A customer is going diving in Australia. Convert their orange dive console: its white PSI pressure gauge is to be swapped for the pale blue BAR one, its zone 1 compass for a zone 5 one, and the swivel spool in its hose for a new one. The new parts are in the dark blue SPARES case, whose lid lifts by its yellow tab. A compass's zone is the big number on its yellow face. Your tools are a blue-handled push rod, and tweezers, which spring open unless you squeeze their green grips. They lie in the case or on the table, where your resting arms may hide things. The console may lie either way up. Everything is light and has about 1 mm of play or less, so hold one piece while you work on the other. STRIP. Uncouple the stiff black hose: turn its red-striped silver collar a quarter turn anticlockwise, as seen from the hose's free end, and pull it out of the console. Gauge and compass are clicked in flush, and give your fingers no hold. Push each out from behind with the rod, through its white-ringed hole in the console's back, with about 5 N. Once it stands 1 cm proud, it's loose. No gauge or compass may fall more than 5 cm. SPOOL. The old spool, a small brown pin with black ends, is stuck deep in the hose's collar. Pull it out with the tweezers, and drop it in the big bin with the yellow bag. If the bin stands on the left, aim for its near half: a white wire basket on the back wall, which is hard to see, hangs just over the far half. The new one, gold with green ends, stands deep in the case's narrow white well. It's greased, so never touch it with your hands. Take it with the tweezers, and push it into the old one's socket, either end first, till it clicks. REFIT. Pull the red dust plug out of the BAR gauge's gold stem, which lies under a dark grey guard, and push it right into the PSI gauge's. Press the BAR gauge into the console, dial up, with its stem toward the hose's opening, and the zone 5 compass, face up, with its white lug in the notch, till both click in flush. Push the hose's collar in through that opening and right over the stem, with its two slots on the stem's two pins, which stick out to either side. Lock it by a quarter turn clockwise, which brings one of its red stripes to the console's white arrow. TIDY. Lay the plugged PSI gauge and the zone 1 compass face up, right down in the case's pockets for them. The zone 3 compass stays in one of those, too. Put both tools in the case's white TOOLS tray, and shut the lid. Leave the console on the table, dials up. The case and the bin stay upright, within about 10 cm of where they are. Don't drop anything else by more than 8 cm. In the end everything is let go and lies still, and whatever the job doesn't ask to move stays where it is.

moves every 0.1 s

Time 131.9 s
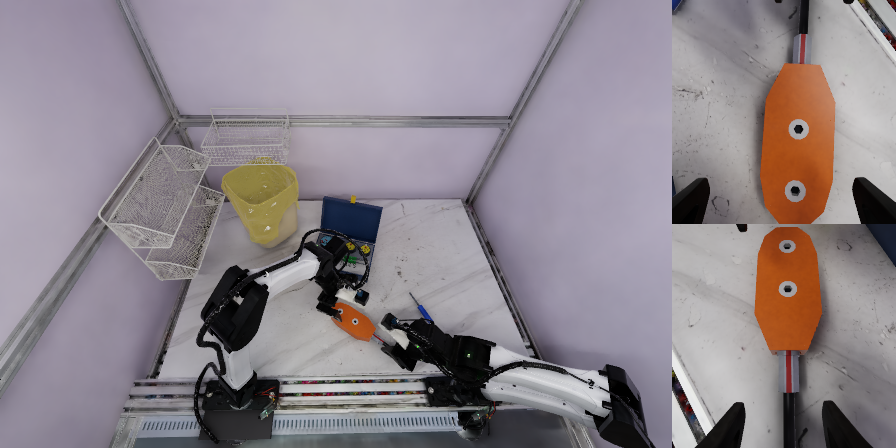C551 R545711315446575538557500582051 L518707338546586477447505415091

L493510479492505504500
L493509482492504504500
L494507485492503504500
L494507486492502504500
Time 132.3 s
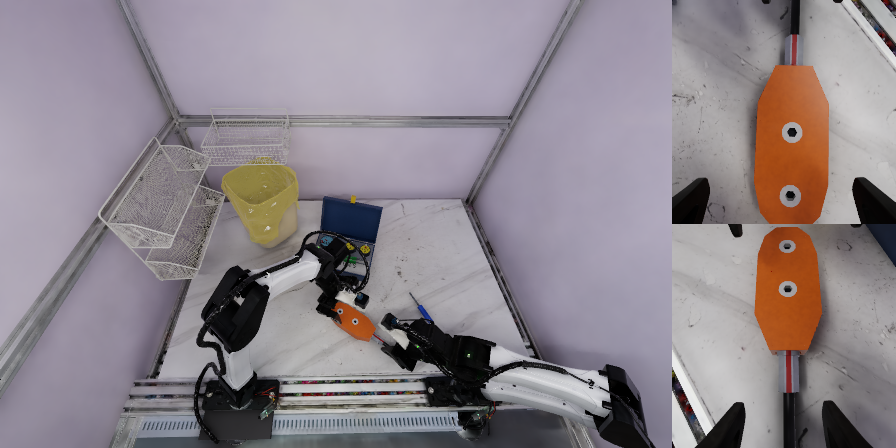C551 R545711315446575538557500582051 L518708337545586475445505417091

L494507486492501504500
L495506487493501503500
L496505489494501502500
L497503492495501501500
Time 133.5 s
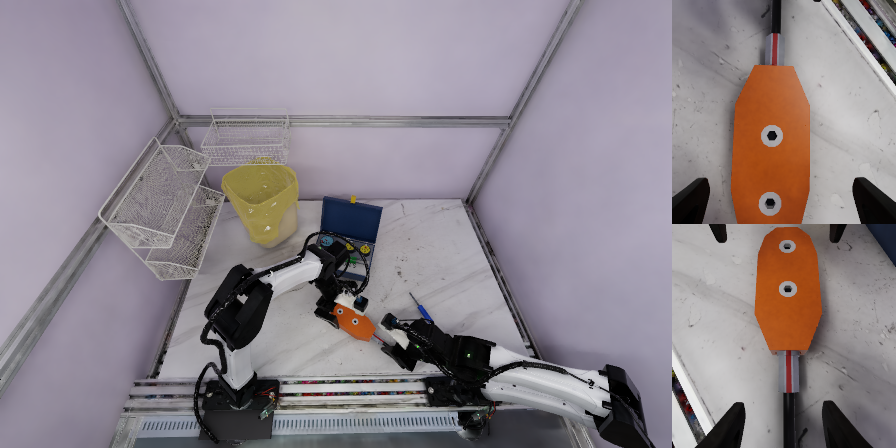C551 R545711315446575538557500582051 L516709333542585469444498417091

R495516505 L502519503500501499500
R494523506 L502526504
R497529505 L503526506
R498526503 L505519507503501498500
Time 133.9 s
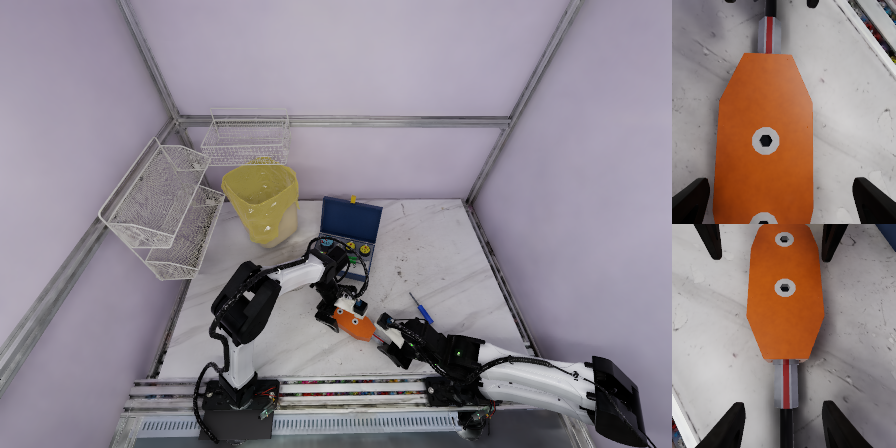C551 R543716317447576538557499582051 L516716333541585467443495418091

R498516502 L504512507504501498500
R498513502500500502492 L502512506503501499500
R500513501500500501492 L502510507503501499500
R502517500499500500495 L502511506
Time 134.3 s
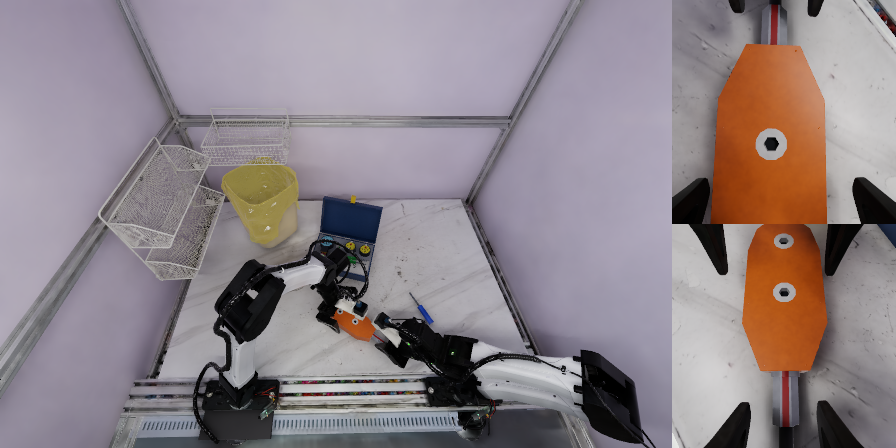C551 R542717318445574539557499582043 L517720333542585467443496418091

R503518499 L502512505
R503519499 L501511505
R503518499 L501511506
R503514499 L501508506
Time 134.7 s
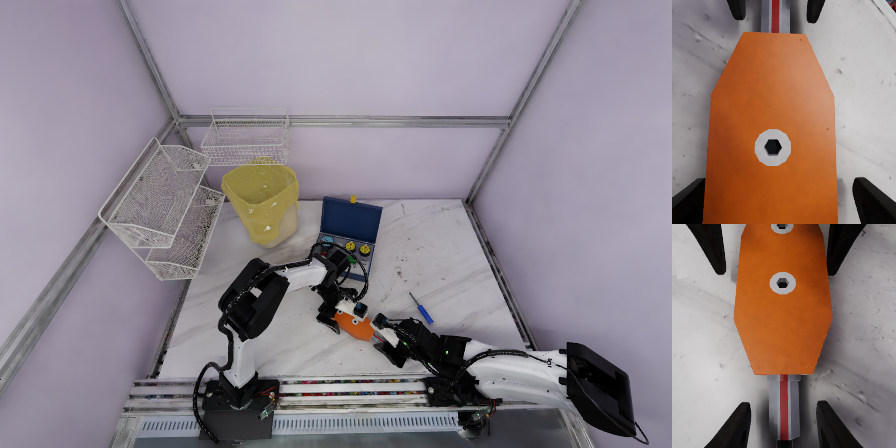C551 R541721319446575538558499582043 L517723334542585467443496418091

R504511498 L501505505
R505510496 L501503504
R507511496 L500502504
R508512495498500497500 L500502504
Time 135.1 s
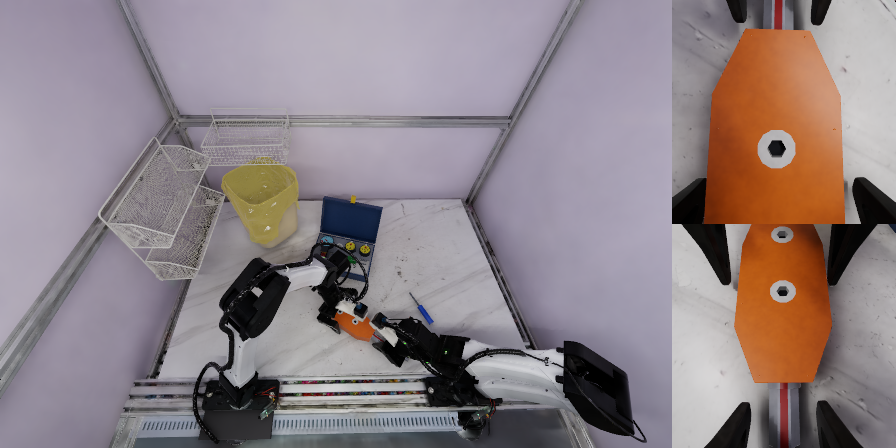C551 R540721319445574539557499582043 L518723334542585468443497418091

R508513495498500497500 L499502503
R507511495498500497500 L499502502
R505507497 L499502501
R502502499
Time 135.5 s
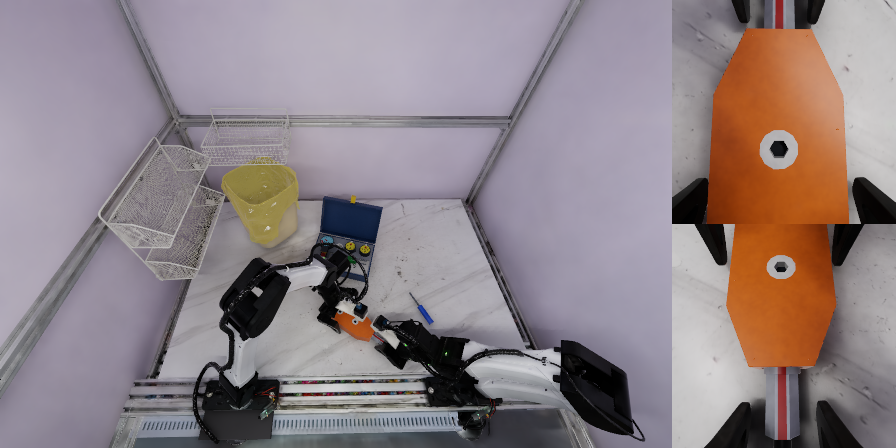C551 R542724318447576538557499582043 L518723334542585468442498419091

hold
hold
hold
R500500500500500500460 L499501501500500501460
R500500500500500500460 L499501500500500501460
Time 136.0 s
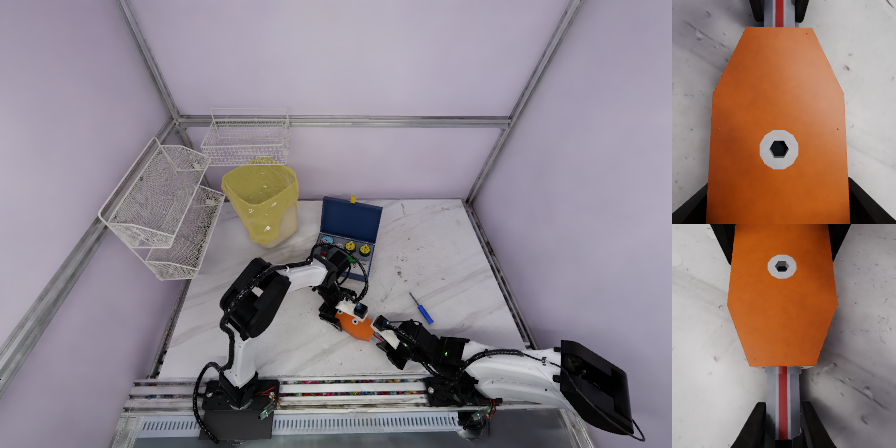C551 R542724318447576538557499582020 L518724334542585468442498419070

R500500500500500500479 L499500500500500501460
R501500500500500500482 L499500500500500501460
R501500500500501500482 L499500500500500501460
R501500500500501500482 L499500500500500501460
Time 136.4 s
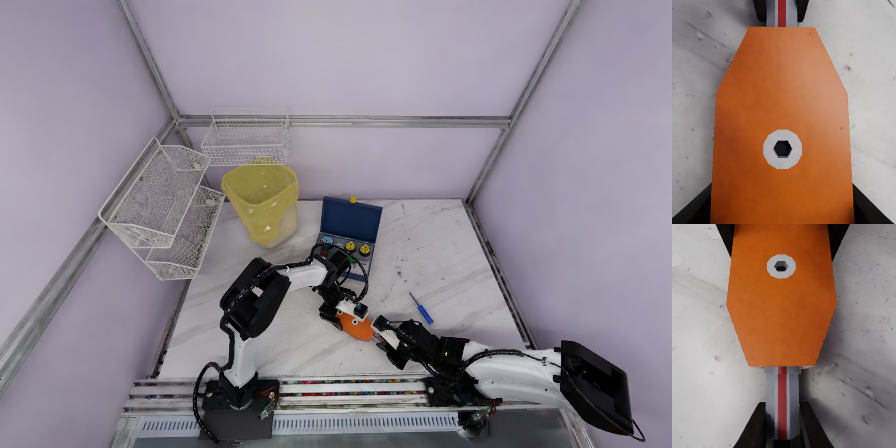C551 R542724318447576537557500582019 L518724335542585468442499419068

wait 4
R500490500 L499490500
R500480500 L499480500
R502479497506498496490 L499479494495497504490
R503481496513496492490 L497481488490494507490
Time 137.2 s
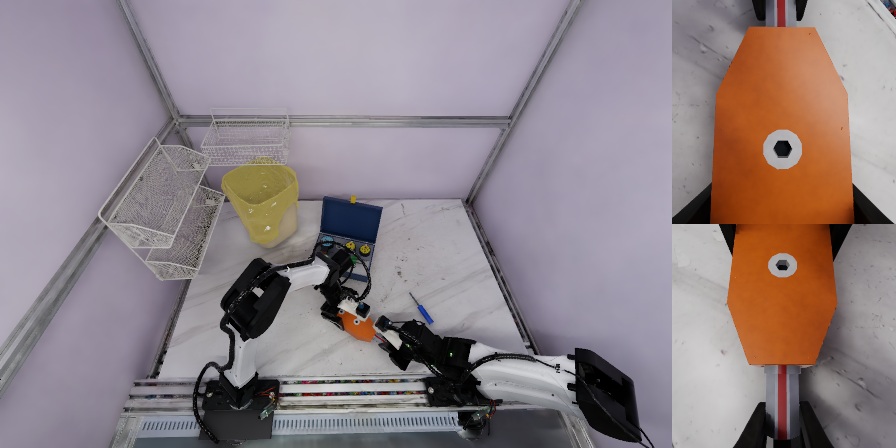C551 R544721316447576538556497583019 L519721333541585466441495419068

R503485494518494489490 L496484483486491510490
R504486495521493487490 L496486482484490511490
R506486496523493487490 L498487482483489511490
R508486497524493486490 L499488482482488510490
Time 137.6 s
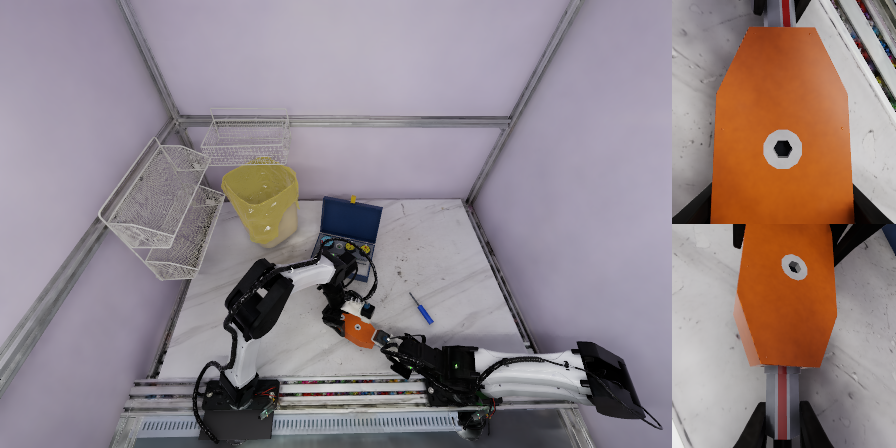C551 R544719312451574547547477585020 L518718327533583456448477418068

R508486496525493487490 L500488482481488509490
R508486497525493487490 L500487482481488509490
R508486496526493488490 L501487482481488509490
R507486496526493488490 L500487481481489509490
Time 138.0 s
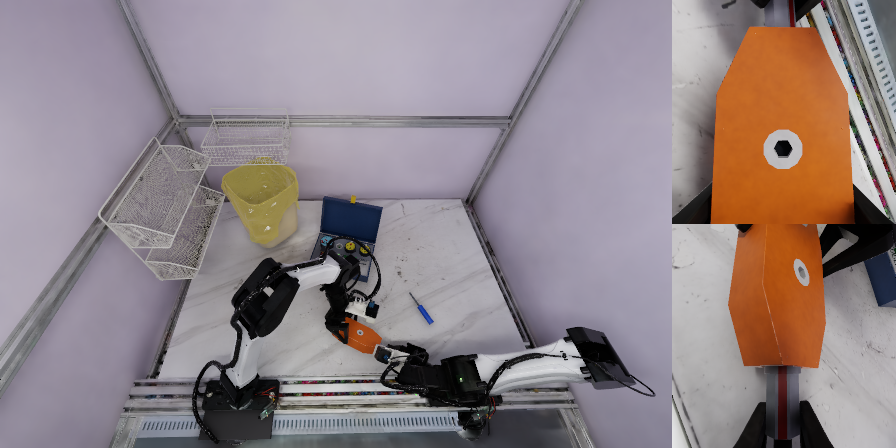C551 R547717309454566559537454581020 L519716320530577444460457419068

R506484495527493489490 L501488481481489508490
R506484495527493489490 L501488481481489508490
R506483494527493490490 L501487480480489507490
R506482495528493491490 L501486480480489507490
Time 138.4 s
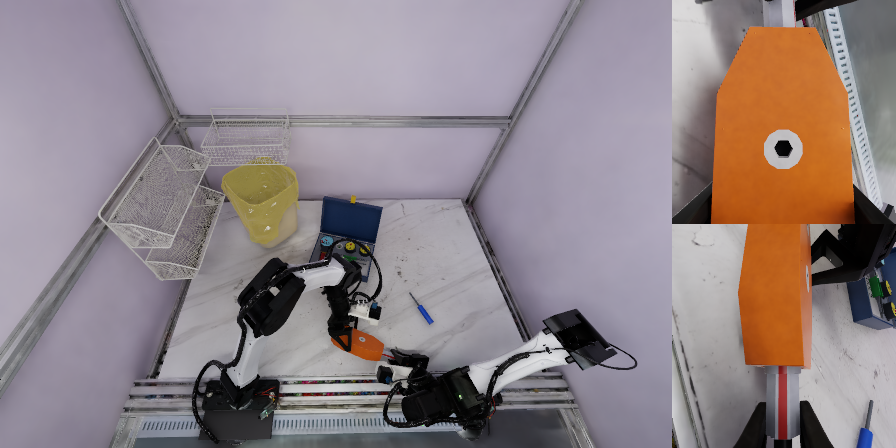C551 R548716306454556569524433571020 L520715314529569433472440425068

R504483499521496494490 L501487487485492505490
R502484502515498497490 L500489494490494502490
R502486504509500499490 L500489498494495500490
R501487505508500500490 L500489499495496500490
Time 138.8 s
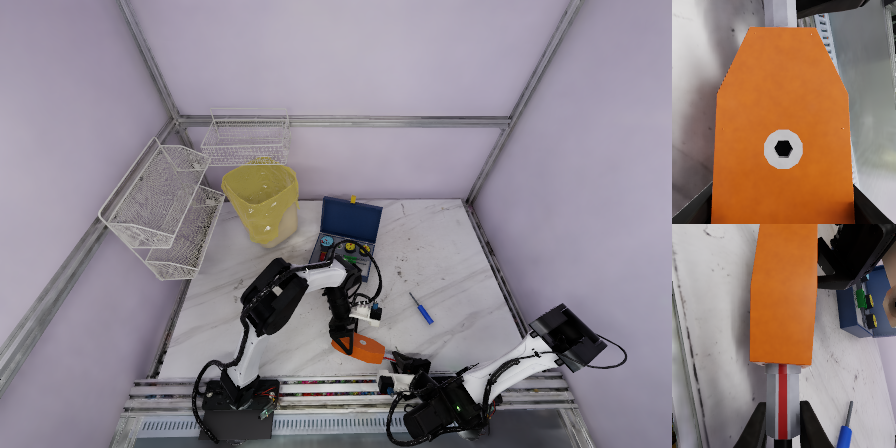C551 R549715305454552572518426565020 L520715312529565430476434429068

R503487504507501500490 L498490500495496500490
R505487503507501500490 L497490500495496500490
R509488501507501501490 L494491501495497500490
R511489500506501502490 L494492501496498499490
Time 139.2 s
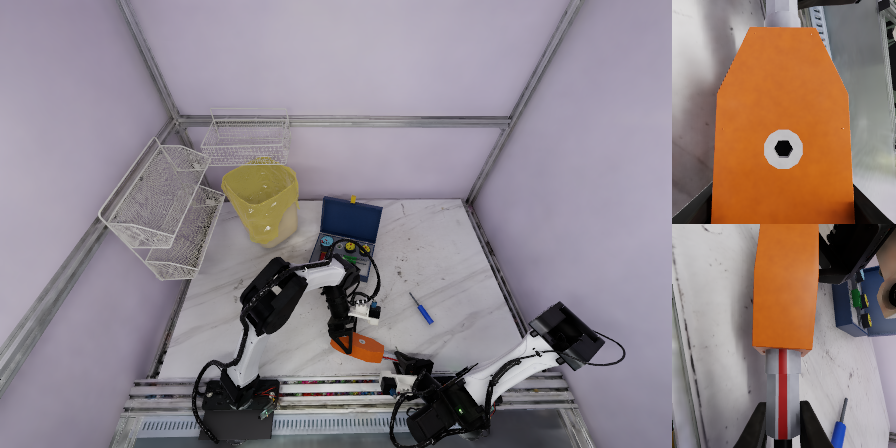C551 R551714304454550573518424563020 L519713311531563429477432430068

R512491500505501501490 L493493502498498499490
R514494501504501499490 L491496504
R515496502504501497490 L488498506
R517498502504501495490 L485500507501499503490
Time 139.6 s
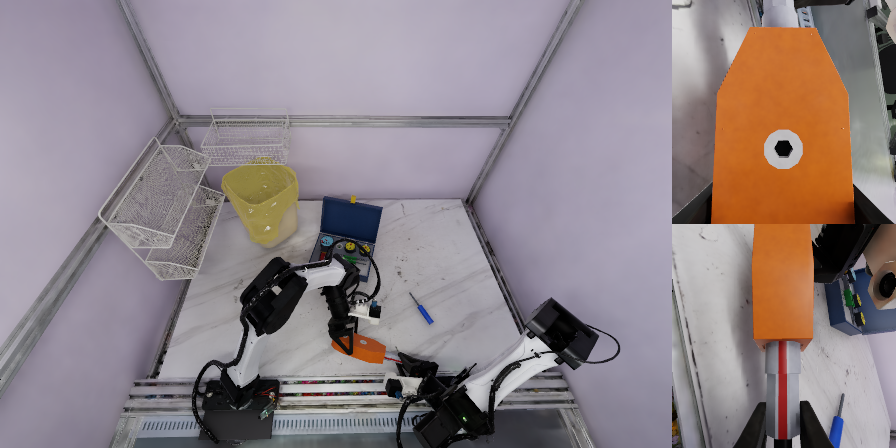C551 R553712303453548574520424562020 L519712311532561427476431432068

R517498502504501495490 L484500508501499503490
R513496501503501498490 L489498504
R509496501 L495495498
R507496503502502499490 L498493495498500498490
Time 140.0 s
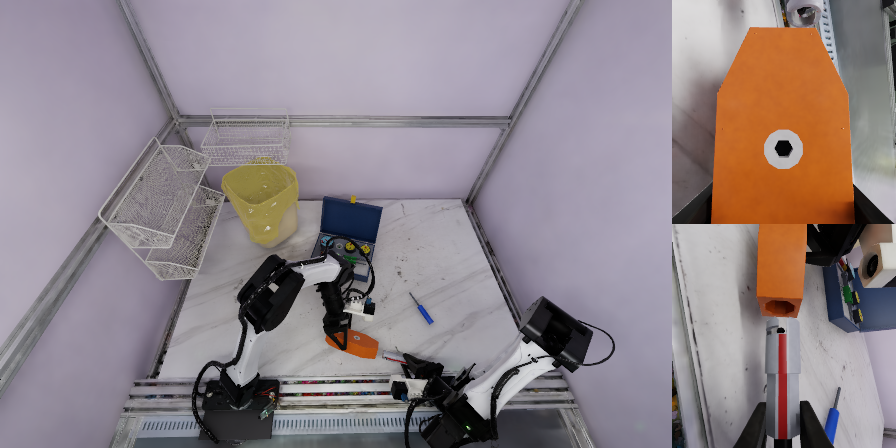C551 R556712303453547574519423561020 L515714314530565430479432429068

R505496503502502498490 L500492494497499498490
R504497502502502498490 L500492494497499497490
R503497502502501497490 L501491494497499497490
R503497502502501497490 L501491494497499497490
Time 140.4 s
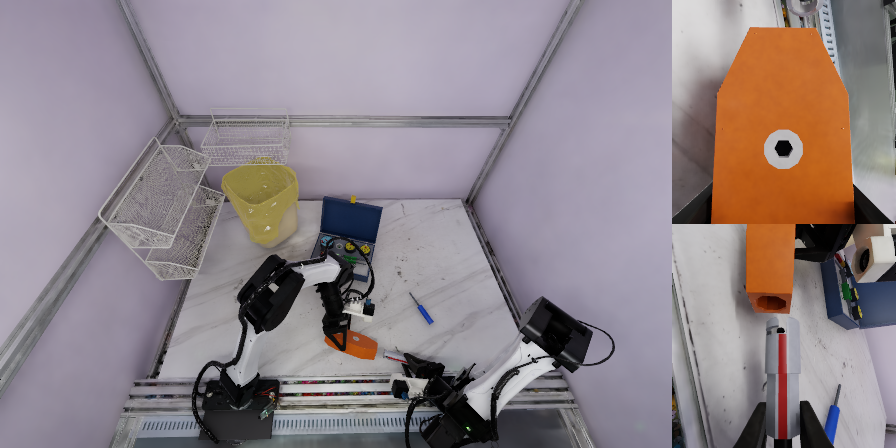C551 R557712303453547575520424561020 L515715314529565429480432430068

R503497502502500497490 L502490495497499497490
R502499502502500498490 L503490496498499496490
R501499501 L503491497498499496490
L504491498499499497490
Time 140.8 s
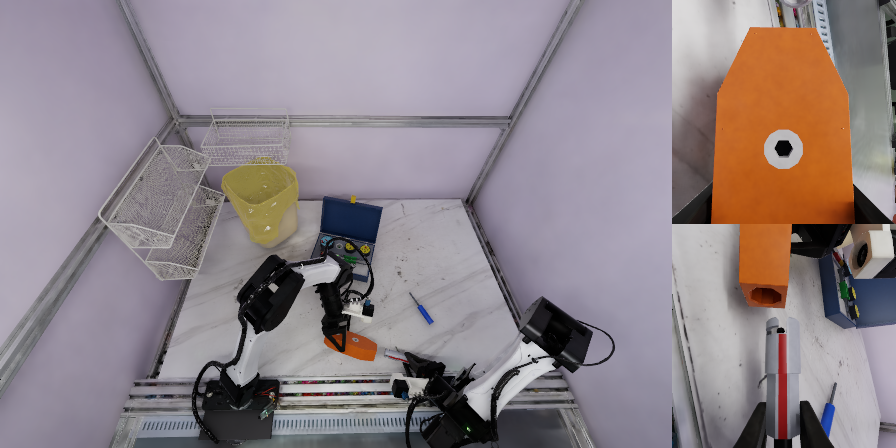C551 R557712303454547576519422560020 L515714313529563428479431431068

L504493499499499497490
L503495500
L502498500
hold
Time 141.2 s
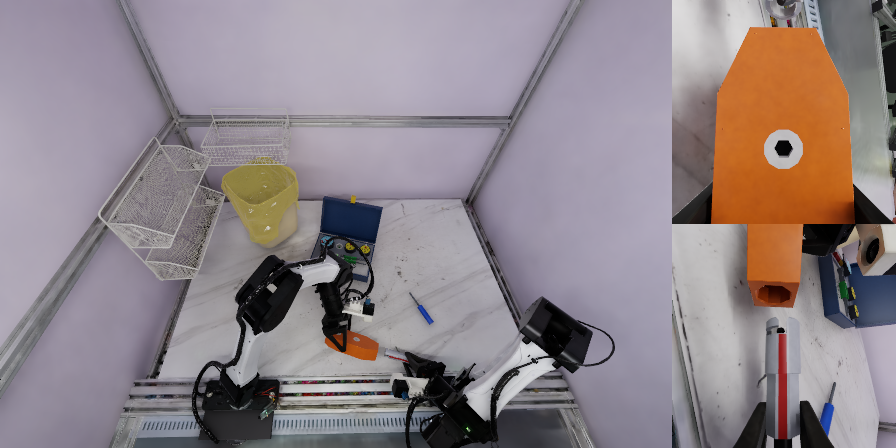C551 R557711303455547576519422560020 L515712313531562428478431431068

hold
hold
R503497505494504496490
R506494511489508493490
R508491515484511489490 L501494504496494502490
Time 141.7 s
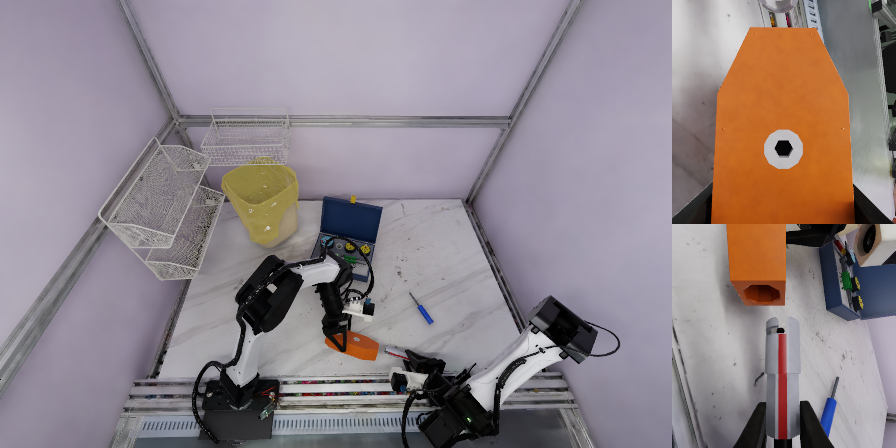C551 R558710306460553575524428565020 L515712313532562428478431431068

R510492515484509484490 L502488506491488504490
R511495514484505481490 L504482508487483506490
R510498512482503481490 L505479509485480507490
R506499512479501485490 L506478509483479508490
